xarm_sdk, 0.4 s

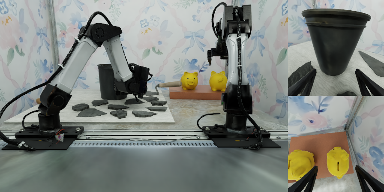R 536 -442 201, 59 -14 -79, -22 -97 1, 92. L 412 103 90, 86 51 -9, 51 -86 5, 92. Camera -598 2 275, 97 -1 -23, -1 -100 0
right.set_servo_cartesian([535.6, -441.5, 200.9, 179.4, -37.4, -12.5])
right.set_gripper_position(850)
left.set_servo_cartesian([412.3, 102.7, 89.9, 152.2, -84.2, 58.6])
left.set_gripper_position(850)

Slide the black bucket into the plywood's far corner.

right.set_servo_cartesian([531.3, -440.8, 194.4, 179.6, -35.4, -12.1])
left.set_servo_cartesian([410.7, 108.6, 81.1, 173.9, -85.0, 39.1])
